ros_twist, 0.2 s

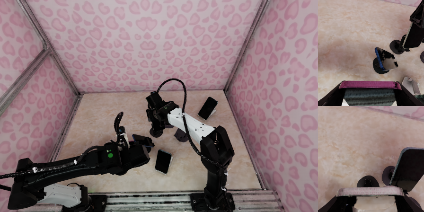R 414 -43 171, 60 16 -78, 27 -96 1, 72. L 199 89 205, 72 7 -69, 16 -98 7, 72. Camera -120 -64 882, 64 1 -77, -1 -100 -2

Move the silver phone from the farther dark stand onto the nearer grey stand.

right_twist: {linear: {x: -0.012, y: -0.004, z: 0.074}, angular: {x: 0.03, y: -0.07, z: 0.00}}
right_gripper: {position: 0.061}
left_twist: {linear: {x: 0.000, y: 0.000, z: 0.000}, angular: {x: 0.00, y: 0.00, z: 0.00}}
left_gripper: {position: 0.061}
